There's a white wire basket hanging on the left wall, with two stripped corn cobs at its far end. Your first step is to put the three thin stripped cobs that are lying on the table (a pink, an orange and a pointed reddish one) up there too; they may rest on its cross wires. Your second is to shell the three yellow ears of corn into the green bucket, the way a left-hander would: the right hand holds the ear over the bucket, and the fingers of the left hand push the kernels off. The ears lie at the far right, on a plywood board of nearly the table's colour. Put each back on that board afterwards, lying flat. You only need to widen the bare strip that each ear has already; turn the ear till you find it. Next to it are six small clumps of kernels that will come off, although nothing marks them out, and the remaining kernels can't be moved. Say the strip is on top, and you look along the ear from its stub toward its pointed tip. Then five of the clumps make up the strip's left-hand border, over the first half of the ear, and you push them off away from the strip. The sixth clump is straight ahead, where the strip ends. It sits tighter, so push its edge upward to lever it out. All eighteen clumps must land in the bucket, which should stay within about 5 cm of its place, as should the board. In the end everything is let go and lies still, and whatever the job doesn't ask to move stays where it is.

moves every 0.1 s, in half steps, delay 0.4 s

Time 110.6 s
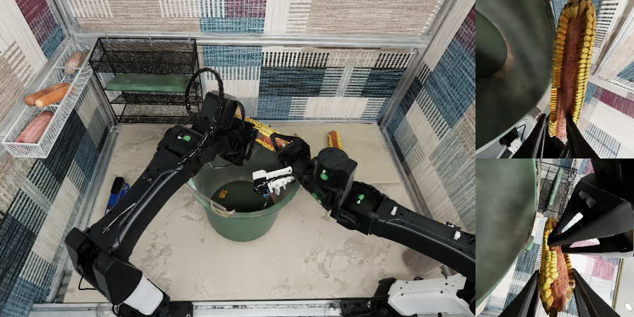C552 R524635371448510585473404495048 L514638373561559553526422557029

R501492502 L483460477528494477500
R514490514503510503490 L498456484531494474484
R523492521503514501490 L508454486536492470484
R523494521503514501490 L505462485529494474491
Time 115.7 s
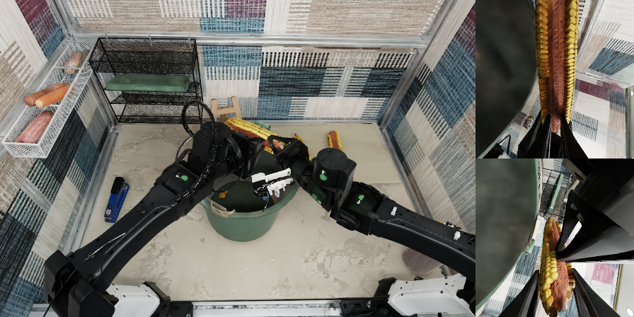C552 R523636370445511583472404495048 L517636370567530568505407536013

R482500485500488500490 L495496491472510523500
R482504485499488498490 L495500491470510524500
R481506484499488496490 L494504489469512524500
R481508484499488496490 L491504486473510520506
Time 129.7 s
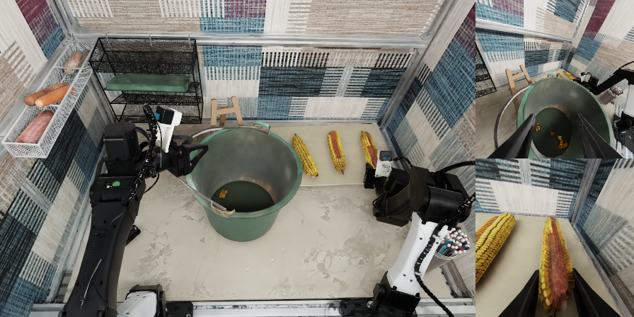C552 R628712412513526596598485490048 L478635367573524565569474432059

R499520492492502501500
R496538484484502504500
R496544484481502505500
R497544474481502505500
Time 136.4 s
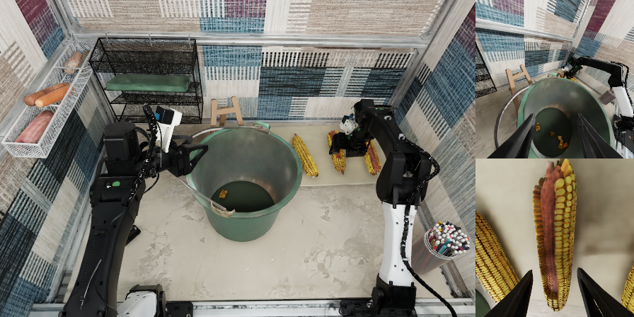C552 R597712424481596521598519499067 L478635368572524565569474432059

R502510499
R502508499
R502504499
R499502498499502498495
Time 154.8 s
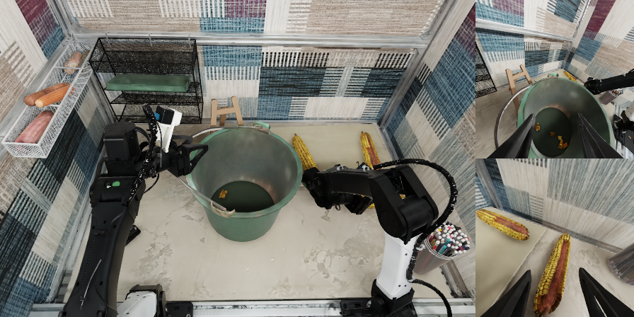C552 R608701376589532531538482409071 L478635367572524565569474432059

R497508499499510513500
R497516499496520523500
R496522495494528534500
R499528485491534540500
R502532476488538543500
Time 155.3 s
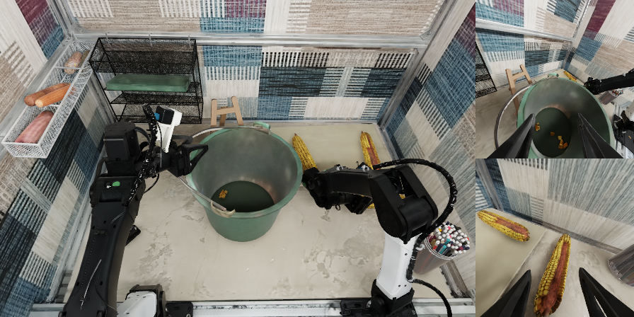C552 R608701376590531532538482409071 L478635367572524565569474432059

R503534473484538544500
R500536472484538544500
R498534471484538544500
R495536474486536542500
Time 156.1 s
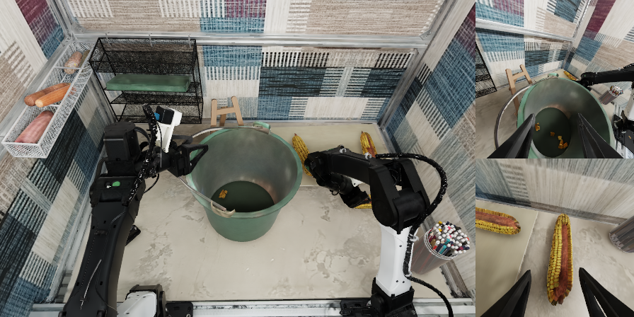C552 R607706378582557510519489402071 L478635367572524565569474432059

R496526482491508510500
R498528484493506509500
R499528485495506508500
R499528485496506508500
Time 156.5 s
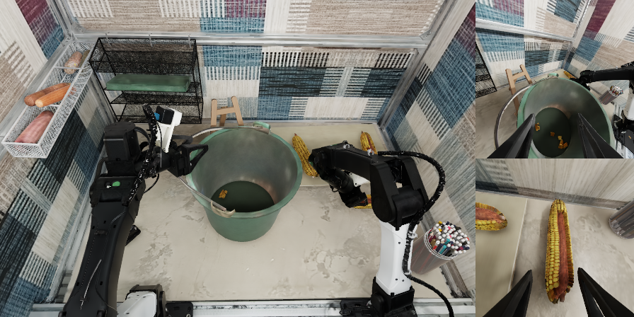C552 R606710377574567499509488401068 L478635367572524565569474432059

R499530485494506507500
R499526485494506507500
R499522485494506507493
R499516485496506506493
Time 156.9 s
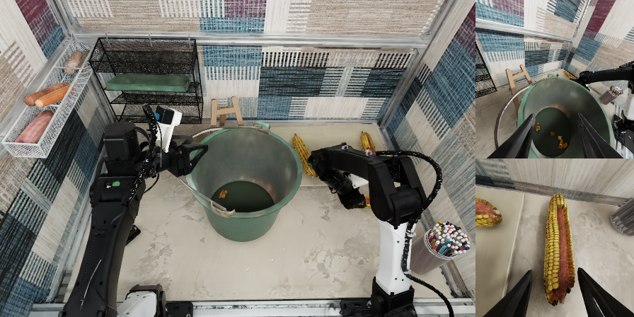C552 R606713377573568498509487401068 L478635367572524565569474432059

R501512485496504506500
R501512485494504507500
R501512485494504507500
R500508489496504506500
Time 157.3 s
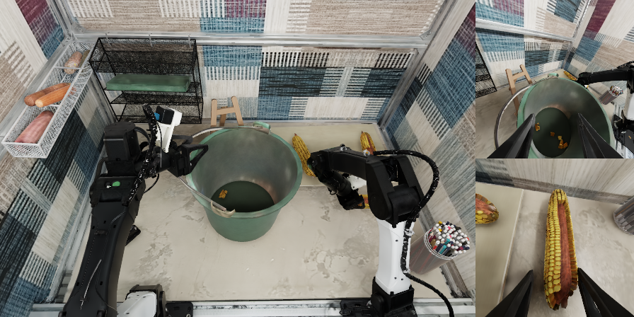C552 R606715377573568497508487401065 L478635367572524565569474432059

R501504491497504503495
R502502495497502503495
hold
hold
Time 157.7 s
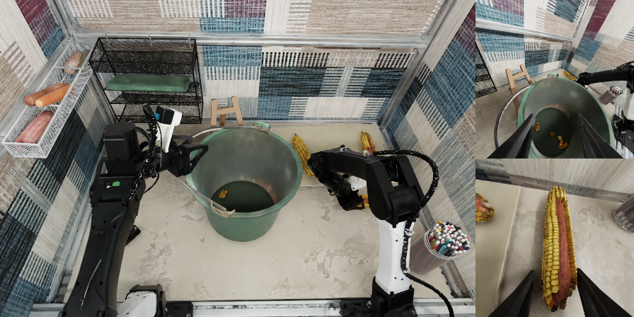C552 R606716376572569496508486401061 L478635367572524565569474432059

hold
hold
R499498498499498498460
R499498498499500498460
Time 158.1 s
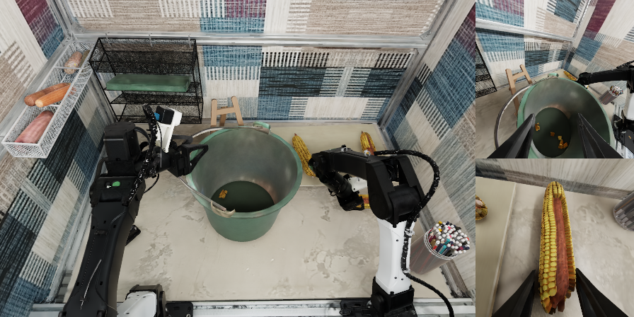C552 R606717375571570494506486401057 L478635367572524565569474432059

R500498500499500498460
R500498500499500498460
R500498500499500498460
R500498500
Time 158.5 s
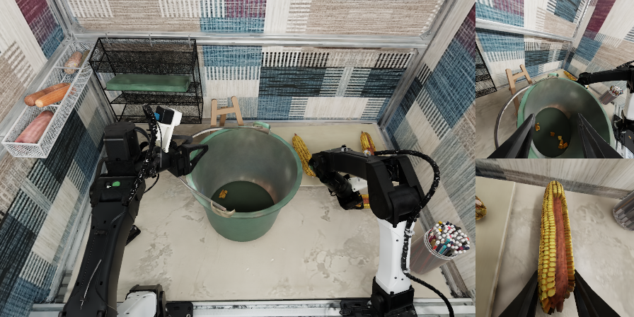C552 R606717375571570494506485401047 L478635367572524565569474432059

hold
hold
hold
hold
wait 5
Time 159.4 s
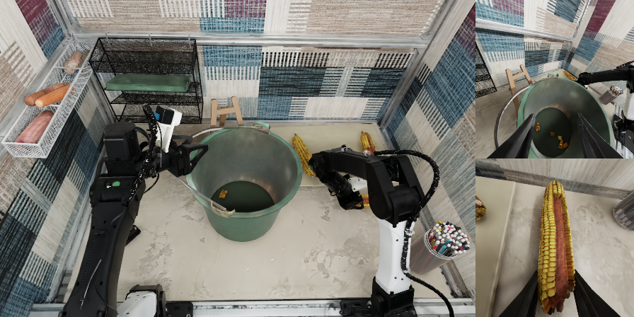C552 R606717375571570494506485401047 L478635367572524565569474432059

hold
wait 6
R501498502
R500498504
R500498504
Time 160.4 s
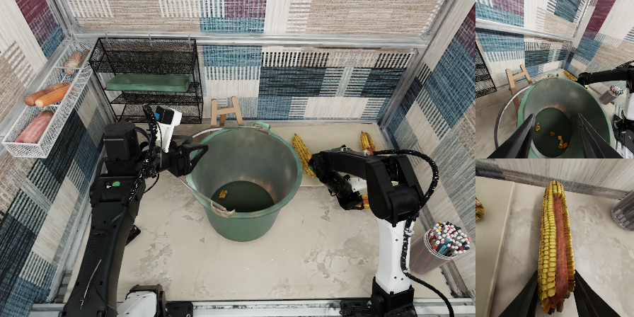C552 R606717374571570493506484401047 L478635367572524565569474432059

R501494502503492501490
R500492500503486501490
R500492496503474501490
R502490493503462503490
R501490491503454503490
R502492495503448501490
R499492509505460502490
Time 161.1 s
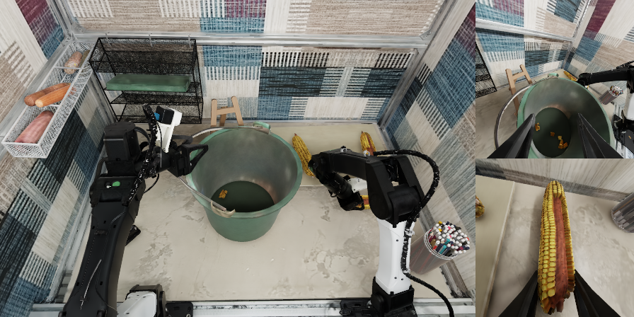C552 R606717374572570495509484402047 L478635367572524565569474432059

R497492516507460502490
R496494518509458501490
R497496520511460502490
R494498524512466504490
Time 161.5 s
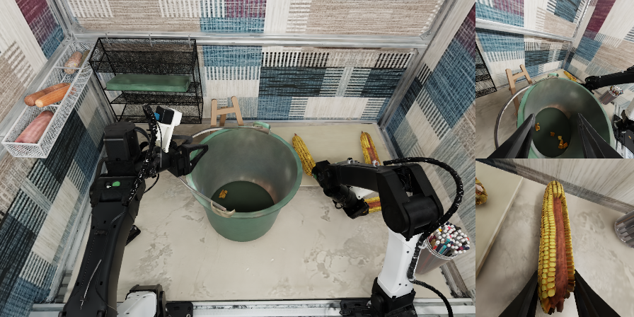C552 R607717369571571507528482406047 L478635367572524565569474432059

R491498529512476504490
R488498532515484505490
R487498533515490507490
R487498533516494509490
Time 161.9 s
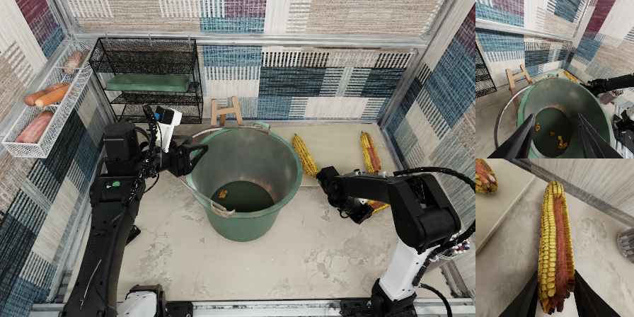C552 R608717367569570518544479413047 L478635367572524565569474432059

R487498533518496508490
R487498533519496510490
R487498533519496510490
R487498533519496510490
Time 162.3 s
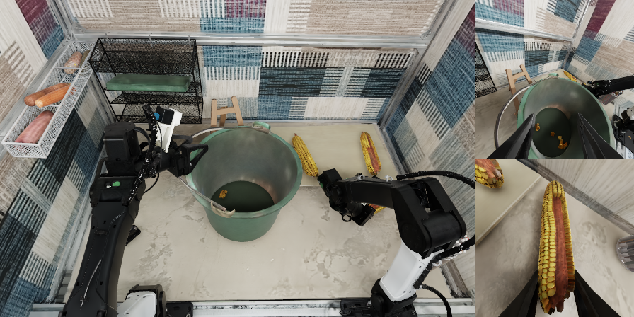C552 R609717366569570521550476417047 L478635367572524565569474432059

R485496535519498510490
R485498535518498508490
R487498533516500509490
R488498526514500508490
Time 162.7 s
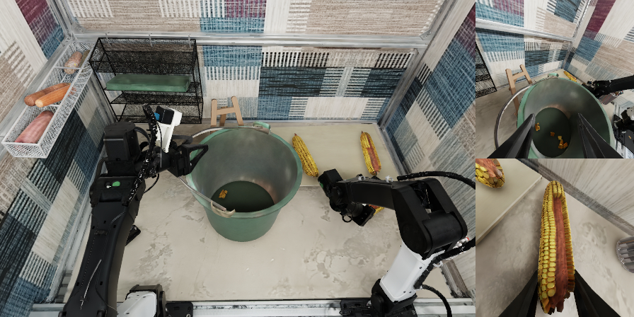C552 R609717366568570522551476417047 L478635367572524565569474432059

R491498521511500507490
R490496519511500507490
R492496518510500505490
R493498515508500504490
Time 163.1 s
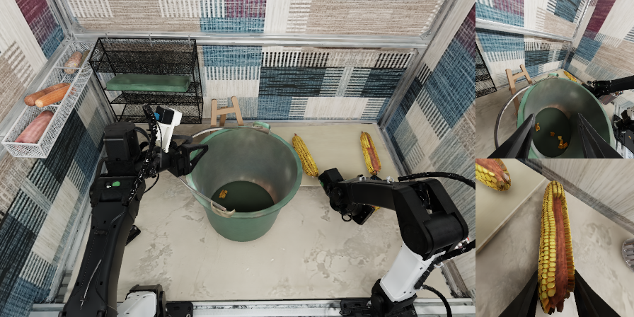C552 R608717367567570525552479417047 L478635367572524565569474432059

R493498511505500502490
R496498506
R498496505
R498498505
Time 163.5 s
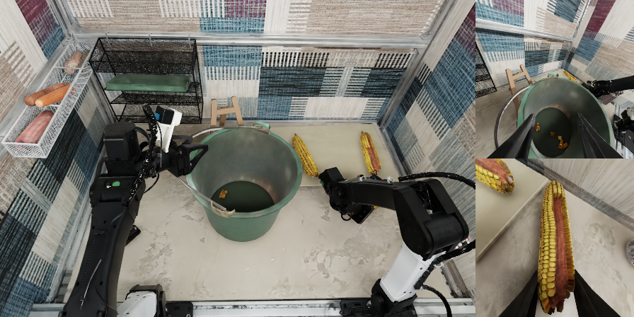C552 R608717369566570526552482417047 L478635367572524565569474432059

R498498505503502501514
R498498505503502501511
R500498504503502501509
R503502490
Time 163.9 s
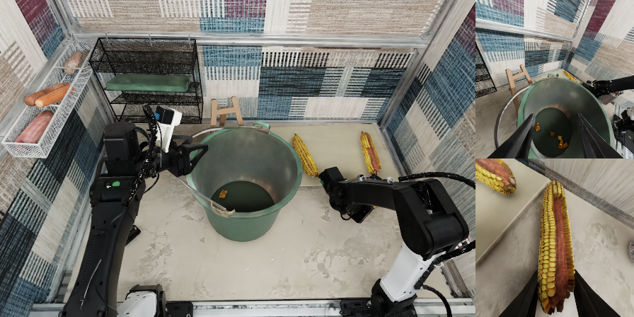C552 R607717369566570527552483416047 L478635367572524565569474432059

R506506481490500497500
R505506479490500497500
R506506481490500497500
R508504480490500497508
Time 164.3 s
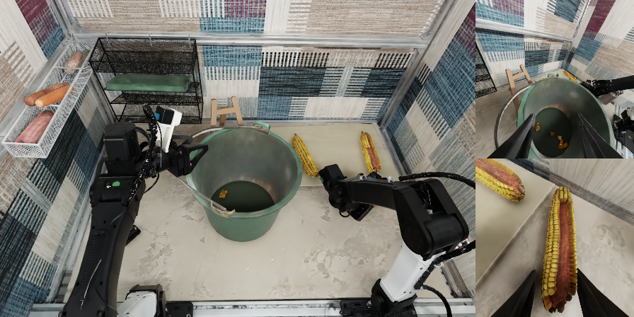C552 R606716373564570531553489416057 L478635367572524565569474432059

R508504482493500498508
R506502487501498487505
R505502490508496476500
R506498493517496464500
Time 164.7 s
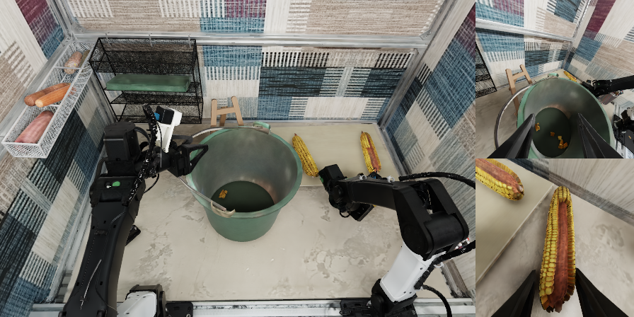C552 R606716372565570530552488416057 L478635367572524565569474432059

R506494500521496458500
R510496503523496453500
R514494503524498450500
R514490503526496450500
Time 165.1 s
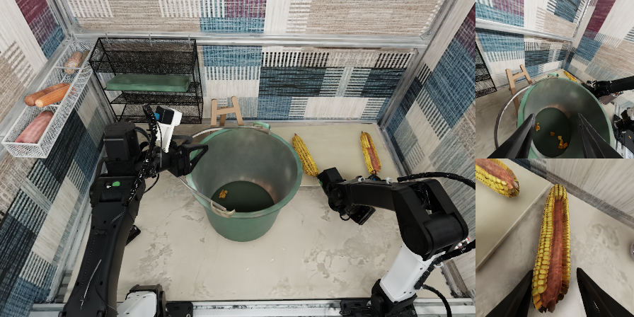C552 R607717370567567530553485416065 L478635367572524565569474432059

R512486504526496450500
R510484503522498462500
R506486504516500475500
R505486502511500483500
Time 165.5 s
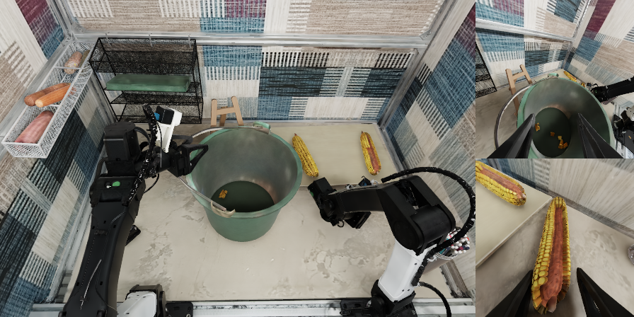C552 R607717370577551538552482417065 L478635367572524565569474432059

R506492498506500487500
R505496496502500489500
R504498494500500489500
R502500495499500492500
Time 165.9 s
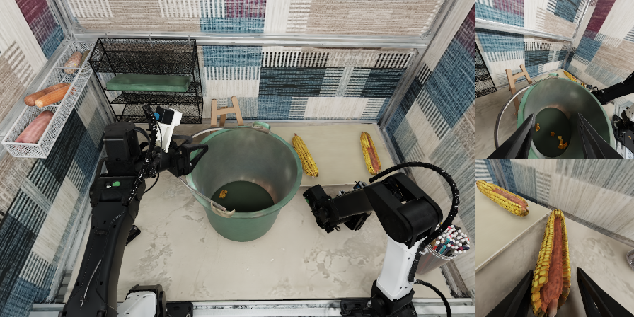C552 R607716371583536543551483416065 L478635367572524565569474432059

R502500495
hold
hold
hold
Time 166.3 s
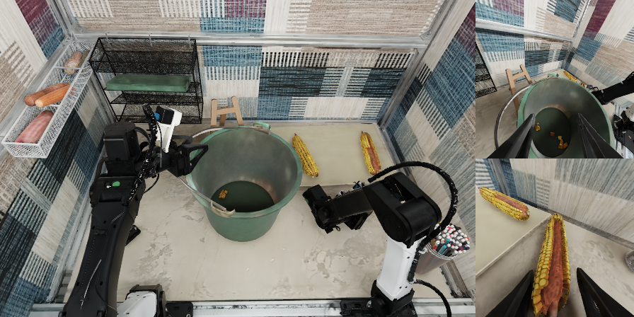C552 R608716371584533543550483415065 L478635367572524565569474432059

hold
R497502503496506500500
R495502504489512500500
R492500507487516500495
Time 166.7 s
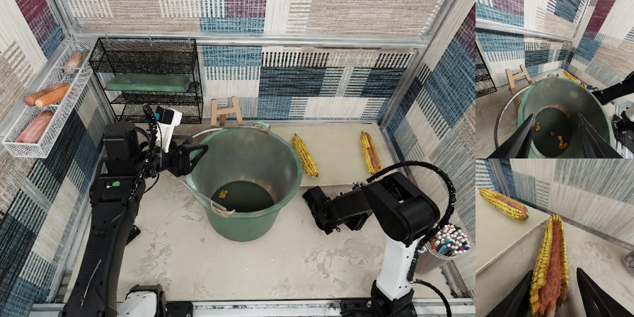C552 R608715370585531543550482415065 L478635367572524565569474432059

R494496502485518501495
R499498492485514501493
R503504484486508503500
R504506482489506504500
R501508487491504505500
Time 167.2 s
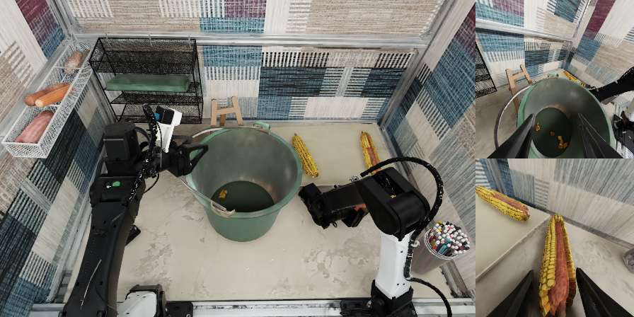C552 R607716372587531539546480414063 L478635367572524565569474432059

R500508489493504505500
R499508492493502505500
R498506494493502505500
R497504499497502503495
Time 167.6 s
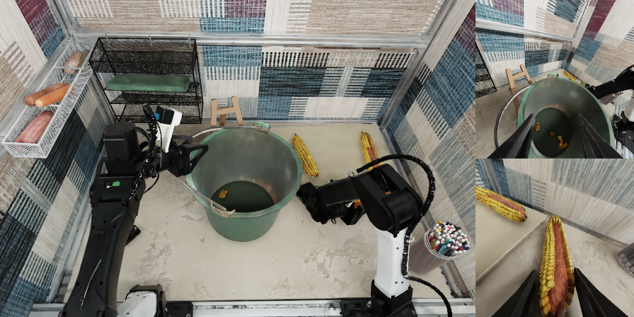C552 R607715372589531534542477412056 L478635367572524565569474432059

R498502501499500503495
hold
hold
hold
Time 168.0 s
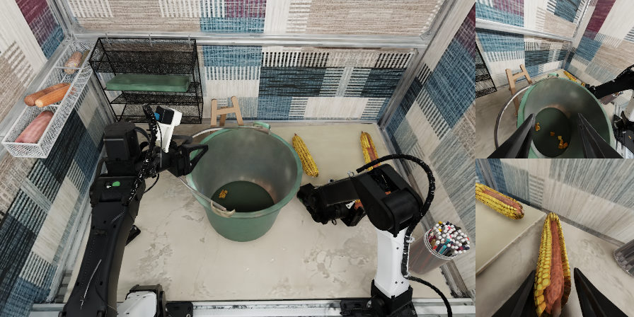C552 R607715371589532533541475412056 L478635367572524565569474432059

hold
R500500500500500500460
R500500500500500500460
R500500500500500500460
R500500500500500500460
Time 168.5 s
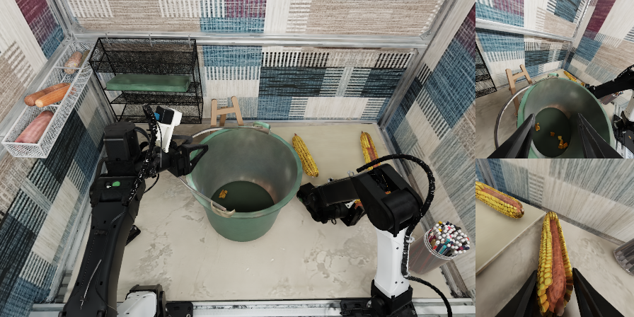C552 R607716371589534532541475412052 L478635367572524565569474432059

R500500500500500500460
hold
hold
hold
